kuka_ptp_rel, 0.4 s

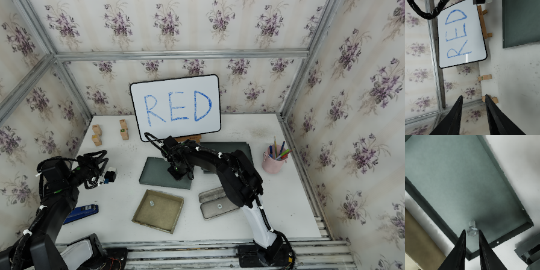R joints 44 124 94 -48 0 0, 322 25 42, 17 17 -97, 71 -70 -1, 18. L joints 21 61 28 10 45 105, 326 307 191, 87 -41 -27, -26 10 -96, 34. Camera -146 -66 863, 65 -2 -76, -2 -100 0

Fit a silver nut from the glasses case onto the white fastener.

R: PTP_REL {A1 -0.02, A2 0.56, A3 0.02, A4 0.79, A5 -0.02, A6 -0.01}
R: GRIP(5.1)
L: GRIP(34.0)
